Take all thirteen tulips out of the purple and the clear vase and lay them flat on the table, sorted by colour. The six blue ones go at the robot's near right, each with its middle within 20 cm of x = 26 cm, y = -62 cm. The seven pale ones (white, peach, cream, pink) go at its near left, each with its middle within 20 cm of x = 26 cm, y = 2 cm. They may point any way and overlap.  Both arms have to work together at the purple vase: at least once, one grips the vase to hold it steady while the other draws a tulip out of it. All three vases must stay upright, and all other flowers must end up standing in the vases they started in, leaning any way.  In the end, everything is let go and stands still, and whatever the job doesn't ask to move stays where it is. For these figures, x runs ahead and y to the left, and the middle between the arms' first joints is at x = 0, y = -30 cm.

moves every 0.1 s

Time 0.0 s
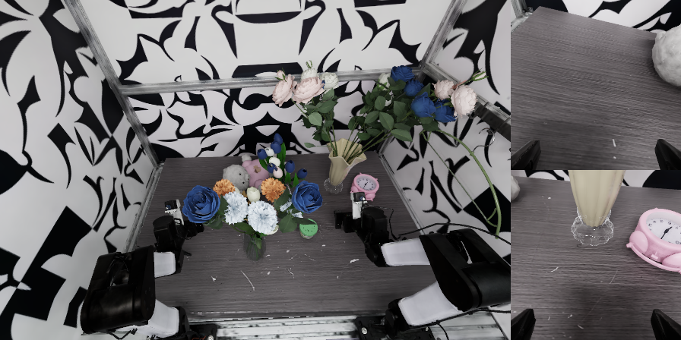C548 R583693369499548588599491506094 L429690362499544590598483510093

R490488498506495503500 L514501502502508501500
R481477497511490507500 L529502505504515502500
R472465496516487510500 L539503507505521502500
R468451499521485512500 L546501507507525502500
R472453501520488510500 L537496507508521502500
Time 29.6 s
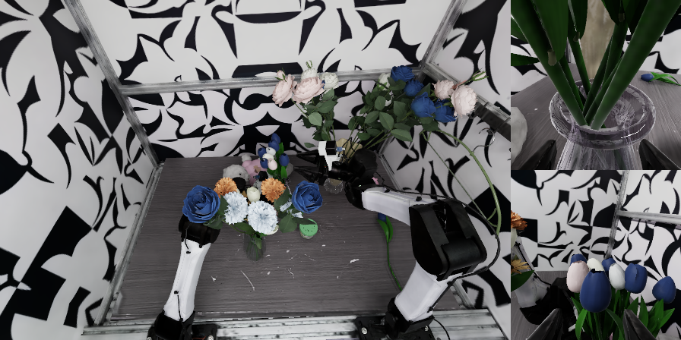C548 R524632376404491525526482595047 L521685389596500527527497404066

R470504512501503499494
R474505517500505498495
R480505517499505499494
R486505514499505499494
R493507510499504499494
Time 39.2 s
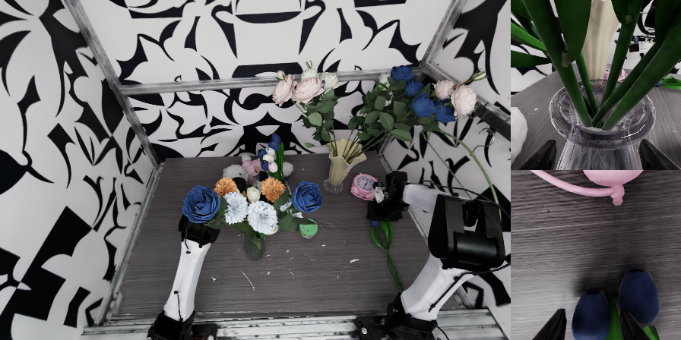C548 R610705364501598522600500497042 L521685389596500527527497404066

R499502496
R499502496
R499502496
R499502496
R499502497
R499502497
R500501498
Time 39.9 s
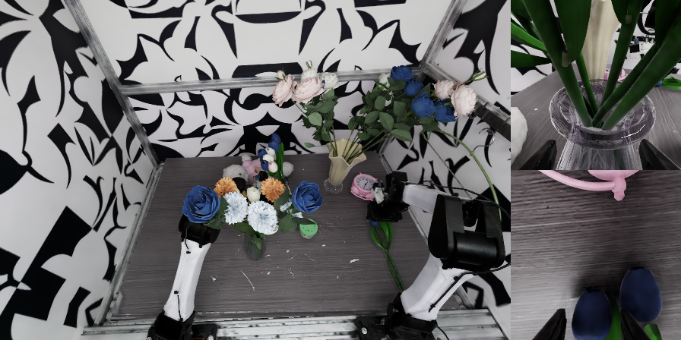C548 R610705363501598521600500497042 L521685389596500527527497404066

hold
hold
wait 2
R498484500501499500500
R496469499
R487448503507495499500
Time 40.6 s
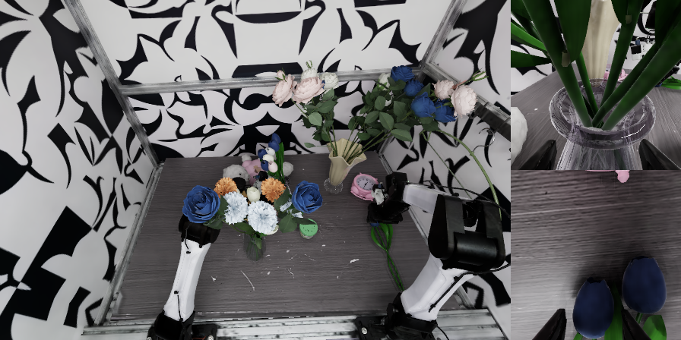C548 R610704361500598517600501496042 L521685389596500527527497404066

R479429511515491499500
R470429516521487500500
R461439519523484502500
R458457519522483504500
R458468519522482505500
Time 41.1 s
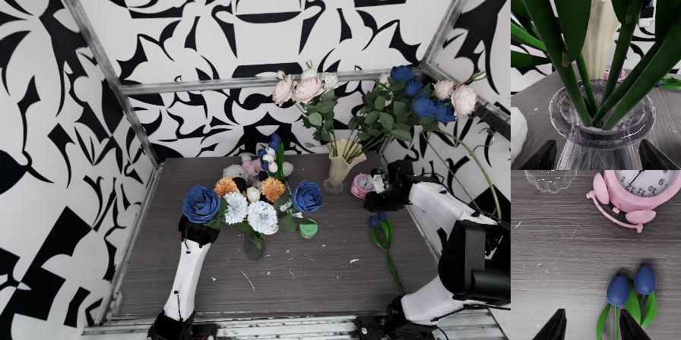C548 R601684365496593536600501508042 L521685389596500527527497404066

R457474520523482506500
R457472523525482507500
R456468527527481509500
R456465528528481510500
R454463528528481511500
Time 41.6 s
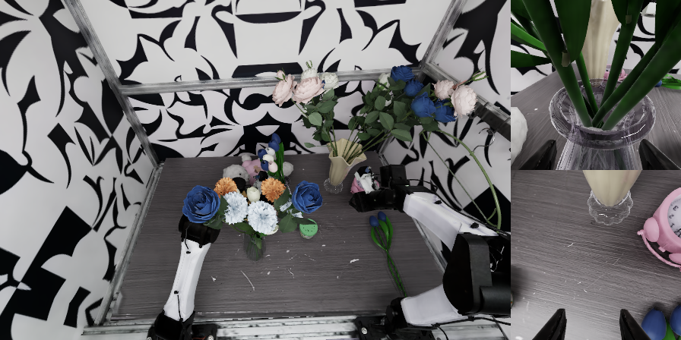C548 R586681369479583551596508527042 L521685389596500527527497404066

R452462527527481512500
R449455527528480513500
R446449527529480513500
R441442527529481513500
R437438526528481513500
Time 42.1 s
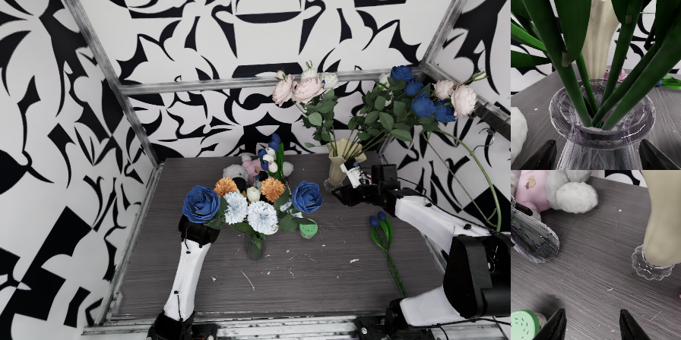C548 R566671377454563563586512550042 L521685389596500527527497404066

R436436526527482514500
R455446522521487511500
R456445522521487511500
R452443522521486512505
R443437524523484515505
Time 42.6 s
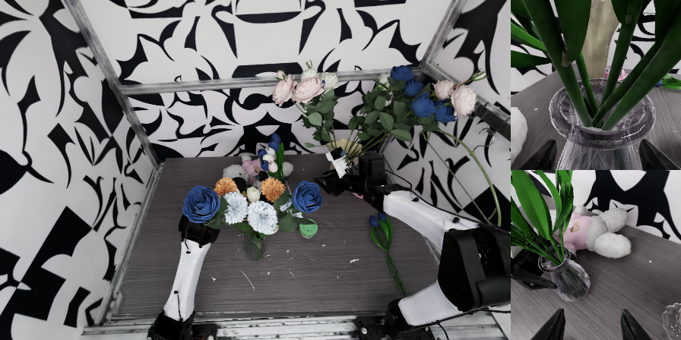C548 R548658384437544564575512566045 L521685389596500527527497404066

R453446517520487512500
R454444515520487513500
R452440516521487514500
R451440518521487515500
R452443513519487514500
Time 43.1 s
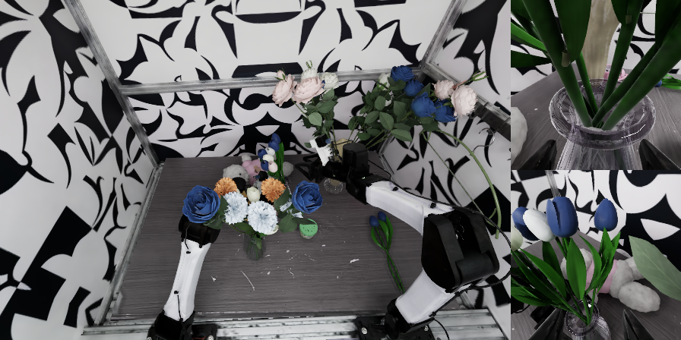C548 R531646390423525559563510577046 L521685389596500527527497404066

R465451508516490512500
R473456506514492510500
R482464502512495507500
R487471500510496505500
R490475499508497504500
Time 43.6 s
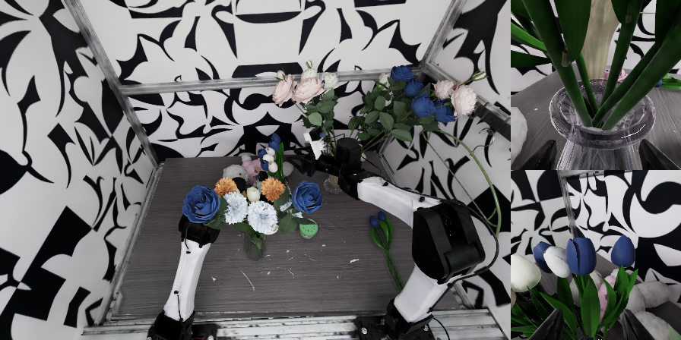C548 R524639392418515556557510581046 L521685389596500527527497404066

R492477499508497504500
R492478499508497503500
R492479499508498503500
R493482499506498502500
R495488499504499502500
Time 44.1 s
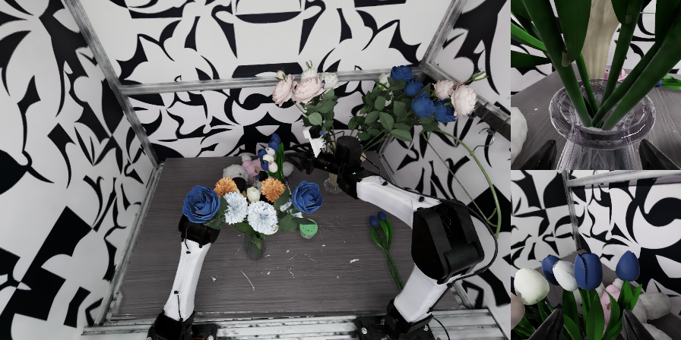C548 R522634392417510555555506583046 L521685389596500527527497404066

R499494500
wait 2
R501502500
R501502500
R501502500
R501502500
R501502500
R501502500
R501502500
R501502500
R489503507500500499495
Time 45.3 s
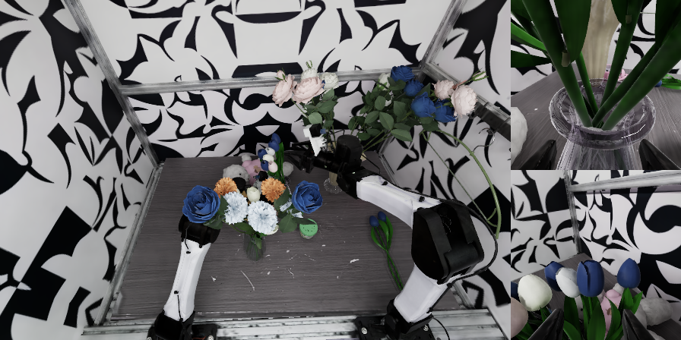C548 R522633392417508555555506583046 L521685389596500527527497404066

R478505513502500498495
R472505517502500498494
R472505517
R477503517
R481500518502502498500
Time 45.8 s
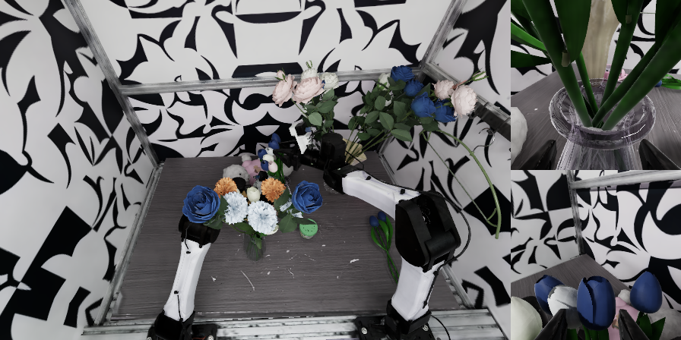C548 R512635396415508553553505585040 L521685389596500527527497404066

R485500514502502498495
R487502511501502498495
R489505507500502498494 L502501498
R490507504500501498494 L501501498
R493507501500501498494
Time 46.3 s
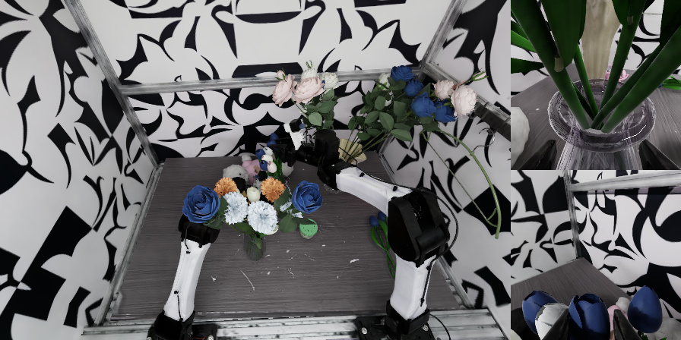C548 R508633400416507554555504584030 L521685390596499528528497404066

R494506500500500498494
R495506501500500498494
R495506500500500498494
R496506501500500498494
R496506501500500499495
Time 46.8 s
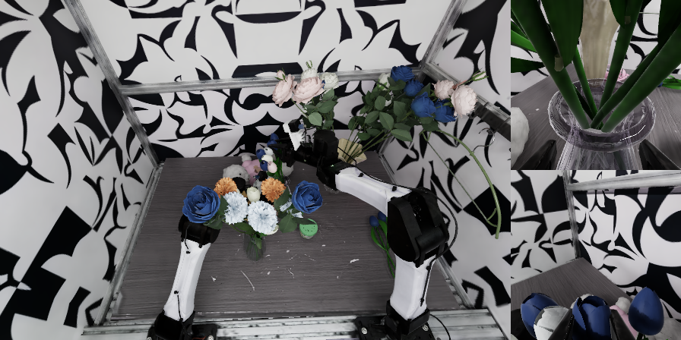C548 R508634400417508555555503583025 L521685390596500527527498404066

R497505500500499499495
R504497500500500503507
R510489501501501508500
R511473495505500509500
R512456490509500510500
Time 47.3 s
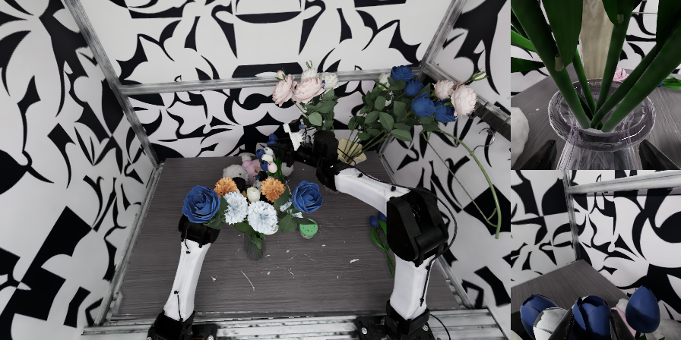C548 R507633400417506555555504583025 L521685390596500527527498404066

R512437477516499509500
R513419465522498510500
R514424467520498509500
R516419460523499509500
R516424453524499508500
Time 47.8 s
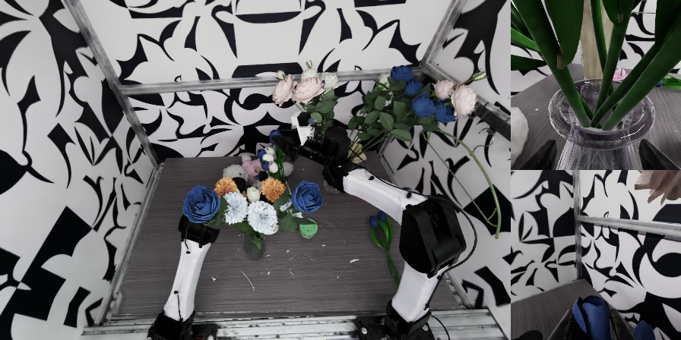C548 R510616392416491553554495584025 L521685390596500527527498404066

R517429443524499507500
R514441454520499506500
R516439451521500506500
R516447453519501506500
R517454450517501506500
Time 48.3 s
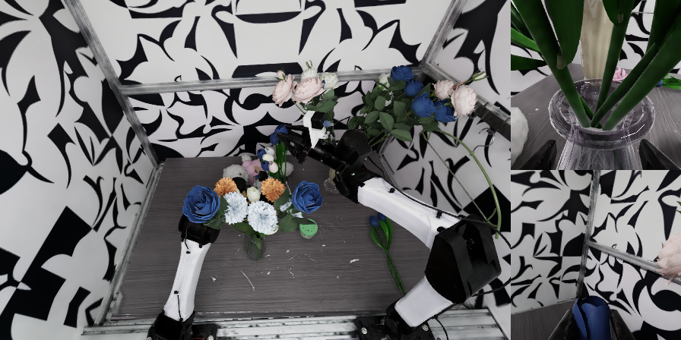C548 R512600376415478548552481583025 L521685390596500527527498404066

R515459459515501506500
R515465471512502505500
R514473481509502504500
R512481485506502504500
R512482484505502504500
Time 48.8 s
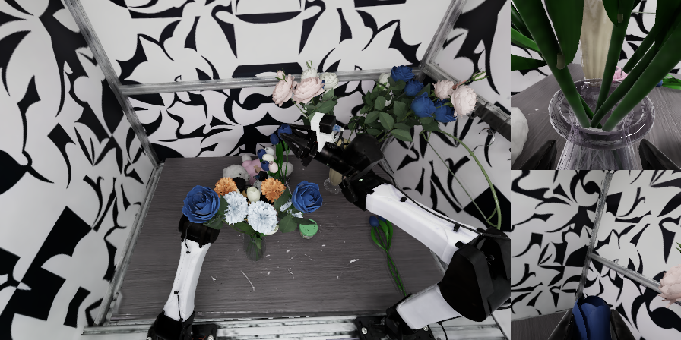C548 R514594369415472545552474581025 L521685390596500527527498404066

R512481483506502504500
R512479484506502504500
R512479486506502504500
R512481489505502504500
R511483490504502504500
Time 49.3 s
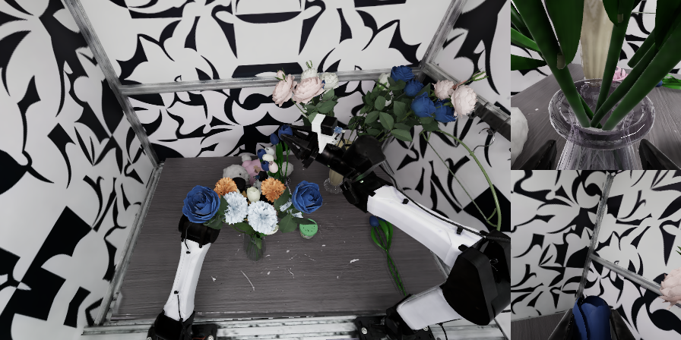C548 R514593368415471544552473581025 L521685389596500527527498404066

R511483490504502504500
R511483490504502504500
R510484491504502503500
R508488494503501503500
R504495499
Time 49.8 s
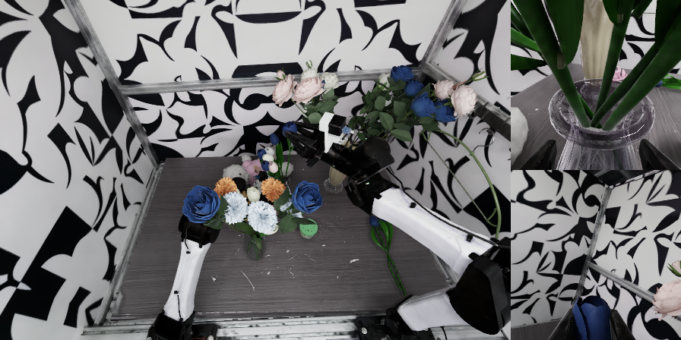C548 R516588364417465543554470579025 L521685389596500527527498404066

R501502502
R499505503
R499506503
R499504503
R499504503
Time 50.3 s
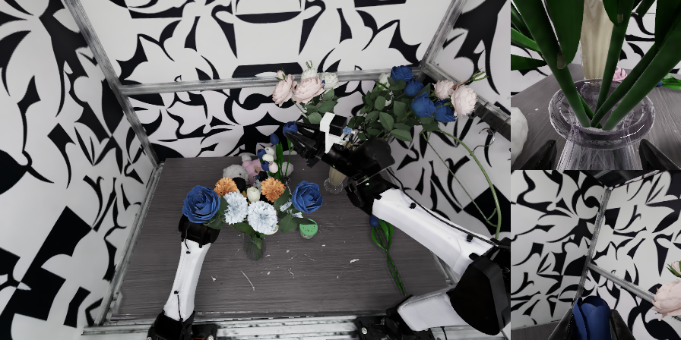C548 R516588364417465544554471579025 L521685389596500527527498404066

R499503503
R499503503
R500503503
R499503502
R499503502
R500502502
R500501501
hold
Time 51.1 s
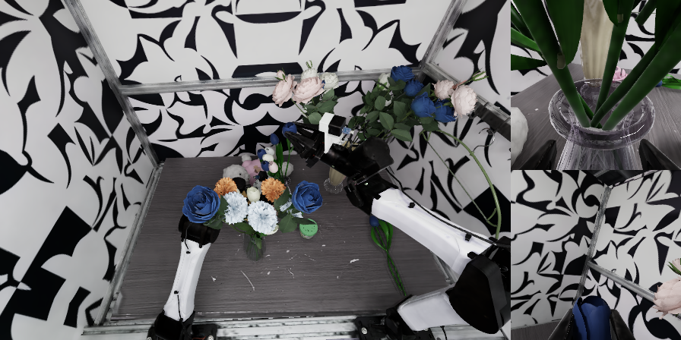C548 R516588364417466544554472580025 L521685389596500527527498404066

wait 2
R511510500496503495500
R521521500492506490500
R529530498487508488500
R531530493486507488500
R528531491485507490500
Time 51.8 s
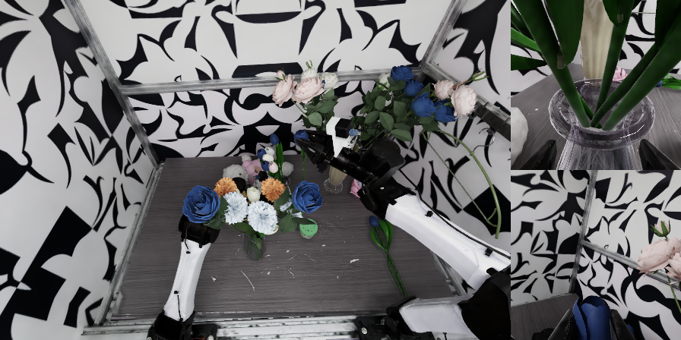C548 R524597367418479554558477578025 L521685389596500527527498404066

R527536494484507492500
R525541496482508494500
R526542498481509495500
R527539497482511496500
R528535496482511497500
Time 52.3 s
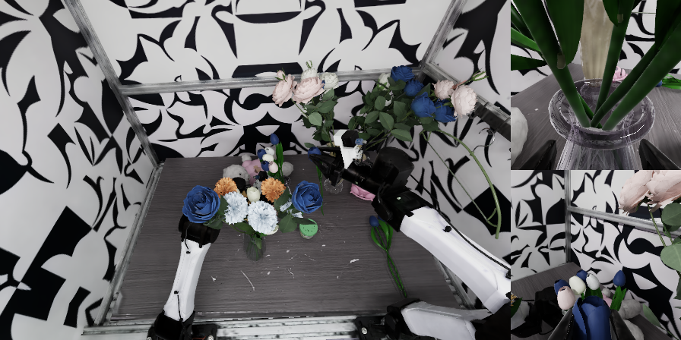C548 R536614367426502567566490574025 L521685389596500527527498404066

R529534495483512496500
R529534495483512496500
R529536494484512495500
R529537493484512495500
R530537493484513494500
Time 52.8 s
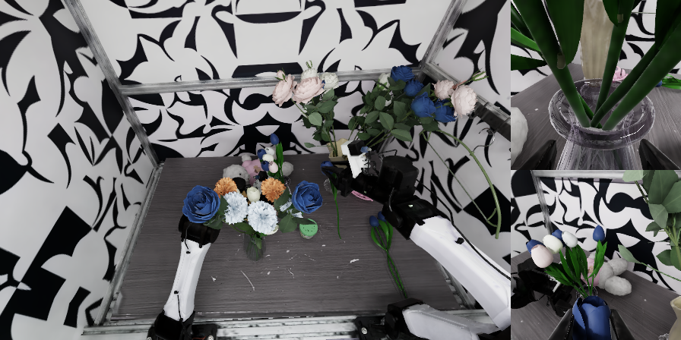C548 R549629367439523576578501563025 L521685389596500527527498404066

R530536493484513493500
R529535493485512493500
R529536492485512493500
R530536491485511492500
R530535491485511492500
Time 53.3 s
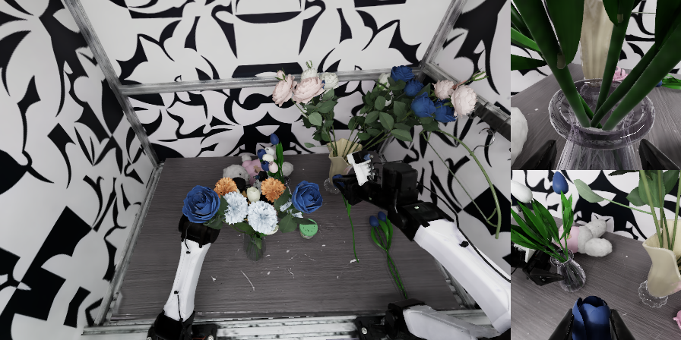C548 R561643366455544578588506547025 L521685389596500527527498404066

R530534491485510491500
R529535491485510491500
R528537491484509491500
R529538491483509491500
R529539491483509492500
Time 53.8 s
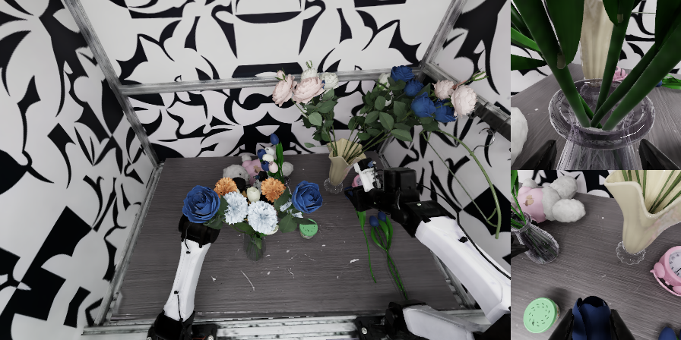C548 R572656364471562573594505534025 L521685389596500527527498404066

R529537492483508492500
R527535493484508493500
R527534493484507493500
R526532495485507494500
R526531496485507495500
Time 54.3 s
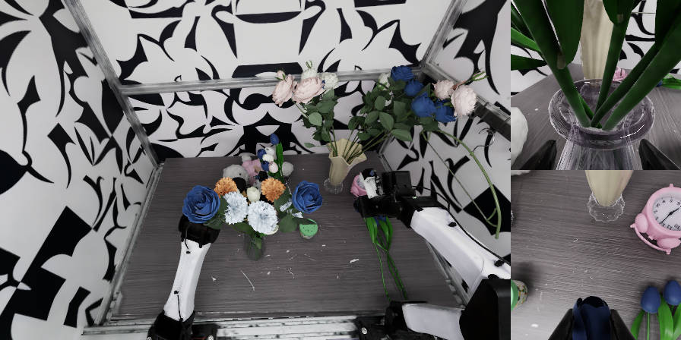C548 R586674360488582556598503518025 L521685389596500527527498404066

R524531498486506496500
R523529500487506496500
R522530501488505497500
R521530503489505497500
R519530505490504498500
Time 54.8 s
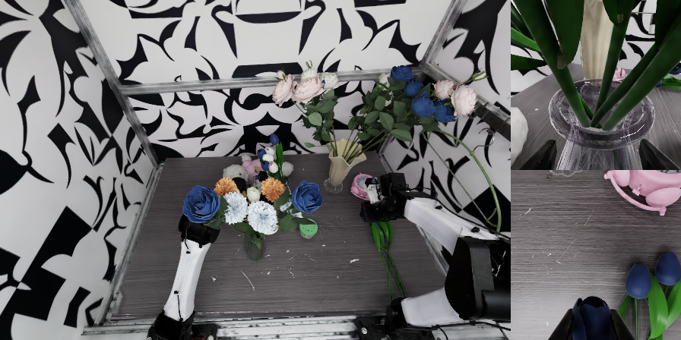C548 R596690359497592539600501506025 L521685389596500527527498404066

R515527507492503498500
R511519509495501499500
R507514510498500499500
R505511510500500500500
R504509511
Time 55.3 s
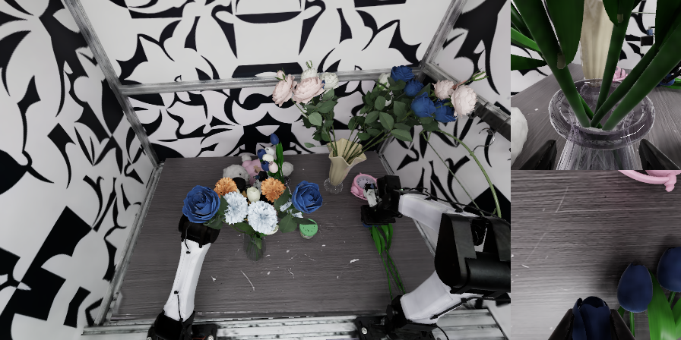C548 R600700359499596530600500502025 L521685389596500527527498404066

R503508511501499500500
R502506510
R501504508
R501502509
R501502509502499500500
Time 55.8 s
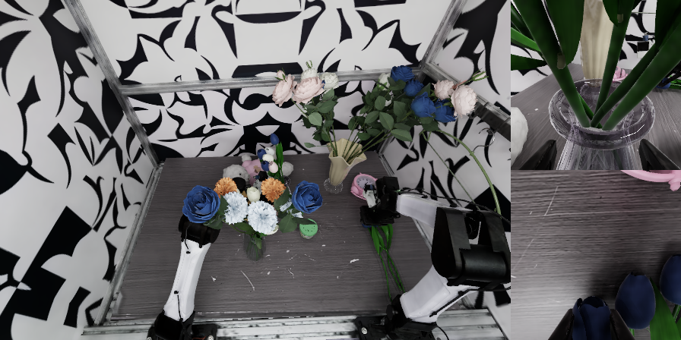C548 R601704361500596529600500501025 L521685389596500527527498404066

R500505508
R500505508
R499502507501499500518
R499500506501498500518
R499498506502498500511
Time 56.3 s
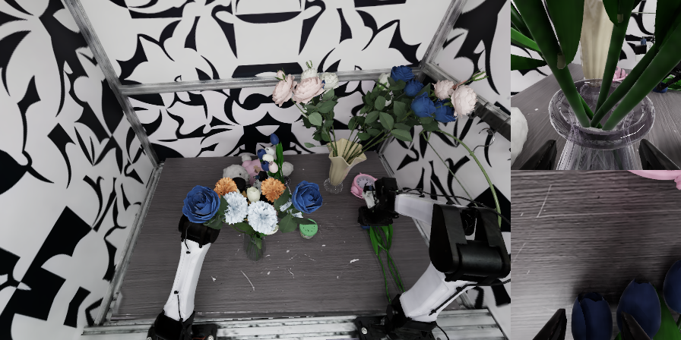C548 R601706361500596528600499501042 L521685389596500527527498404066

R498497506
R498497506
R498498505
R498498504
R498498503
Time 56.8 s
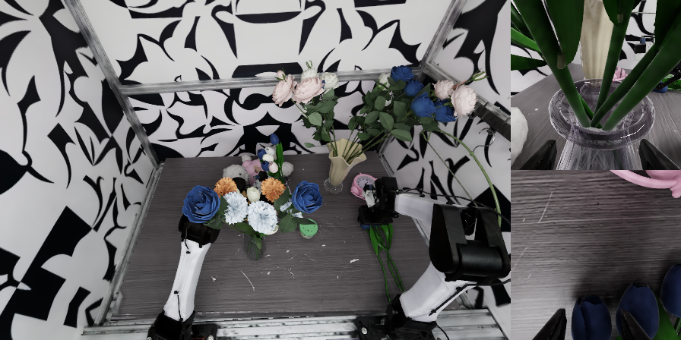C548 R601705362500595530600499501042 L521685389596500527527498404066

R498499502
R498500501
hold
hold
hold
R498484499
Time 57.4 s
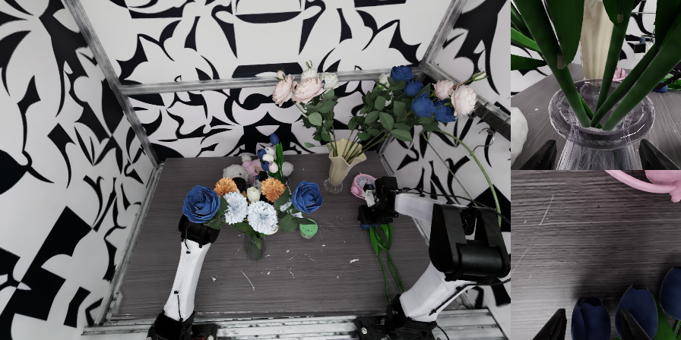C548 R601705363500595530600499502042 L521685389596500527527498404066

R496468498502500501500
R485449502509498501500
R475436505516496502500
R464441511521494503500
R461454515523494505500
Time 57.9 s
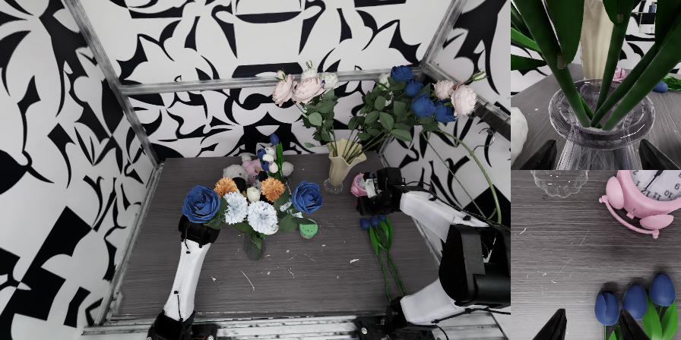C548 R594687367498589546600498508042 L521685389596500527527498404066

R461472517523494507500
R462482518523494508500
R462483522525494510500
R462478527528494511500
R461473529530494512500
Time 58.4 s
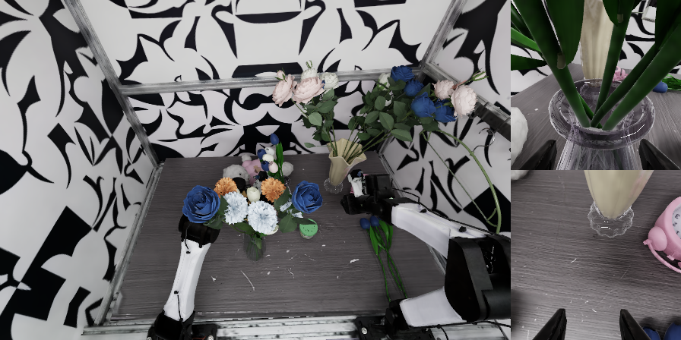C548 R579684373485575564598504519042 L521685389596500527527498404066

R460470530531493513500
R459467531531492515505
R459468531530492516505
R455464530529492516500
R451457529529492515500
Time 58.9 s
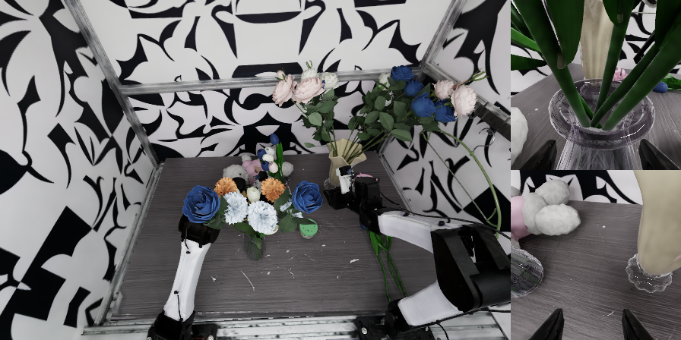C548 R563678383467549581594511532046 L521685389596500527527498404066

R447446529530493516500
R446439529530493517500
R446433531530494518505
R447429531530495518505
R448430529529495518500
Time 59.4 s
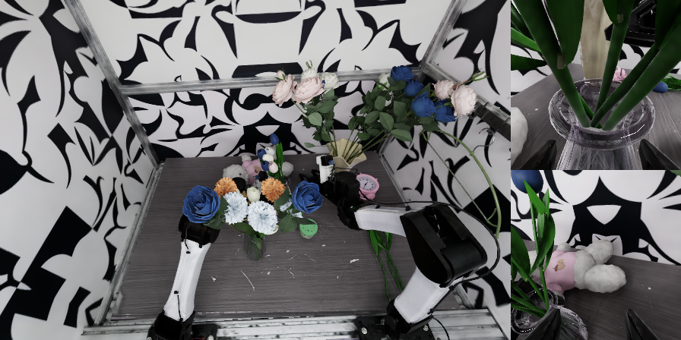C548 R539662394451517585587514547050 L521685389596500527527498404066

R450433527527495519500
R459441522524496517500
R468449517520497516500
R478458511516499513500
R484465508512499511500
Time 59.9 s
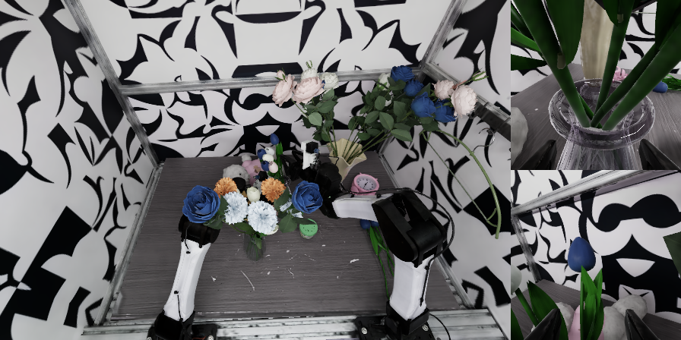C548 R522646403444489582581515557050 L521685389596500527527498404066

R491475504508500508500
R497484501505501506500
R501490500503501505500
R501493499502501504500
R501495500502501504500
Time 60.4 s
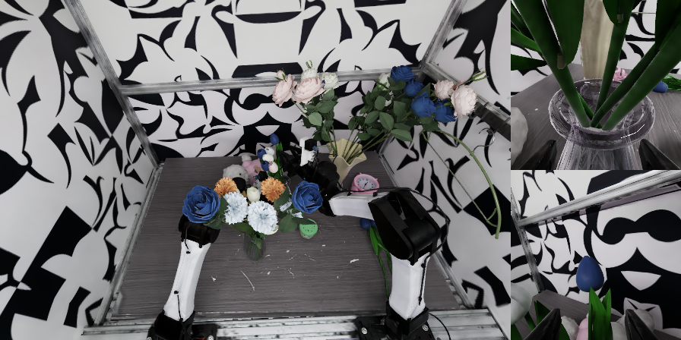C548 R520642403444483581580515558050 L521685389596500527527498404066

R501495500501501504500
R501496500501501503500
R500496499
R500497499
hold
